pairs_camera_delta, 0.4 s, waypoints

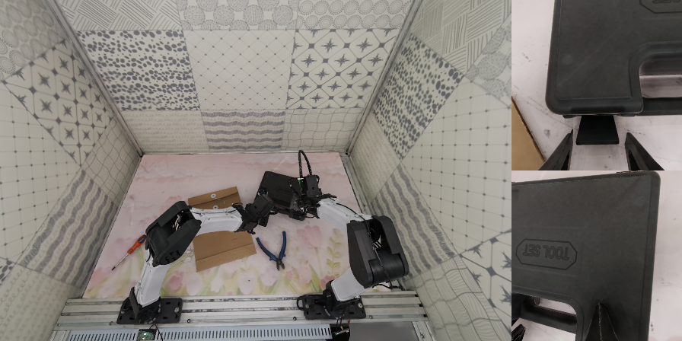R 183 139 919, -8 14 99, 96 29 4, 0. L 18 180 936, 19 2 98, 94 28 -19, 50. Camera 874, 0 -64 -77

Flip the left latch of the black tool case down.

R: position x=+1 y=+13 z=+2 rotation rx=-2.5 ry=+0.5 rz=-0.4 | L: position x=+2 y=-8 z=+1 rotation rx=-12.2 ry=-3.3 rz=+0.8 grip=+1
